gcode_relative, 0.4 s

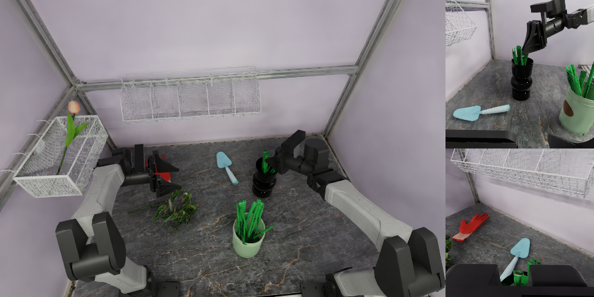R 396 -116 217, 66 69 -29, 71 -71 -6, 4. L 317 217 221, 26 -95 -18, -96 -27 2, 74. Camera -96 43 858, 66 1 -75, 0 -100 -2

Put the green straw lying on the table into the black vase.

T1 G91 G1 X-0.3 Y-0.3 Z0.5 A-0.2 B0.0 C0.1 S3.3
T2 G91 G1 X0.0 Y0.0 Z0.0 A0.0 B0.0 C0.0 S73.7
